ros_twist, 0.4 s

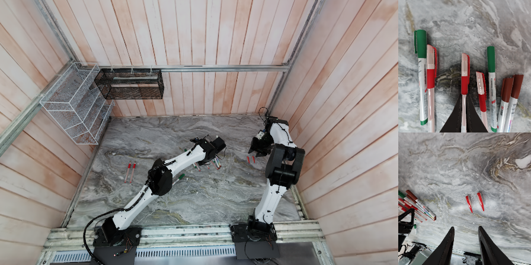R 368 -370 89, 2 27 -96, -36 -90 -26, 42. L 390 -91 15, 42 12 -90, 45 -89 8, 8. Camera -122 -56 889, 63 -2 -78, -3 -100 0

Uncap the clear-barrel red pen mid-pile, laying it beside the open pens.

right_twist: {linear: {x: -0.010, y: 0.032, z: 0.017}, angular: {x: 0.65, y: -0.53, z: -0.94}}
right_gripper: {position: 0.042}
left_twist: {linear: {x: -0.001, y: 0.002, z: 0.082}, angular: {x: -0.18, y: -0.11, z: 0.00}}
left_gripper: {position: 0.000}
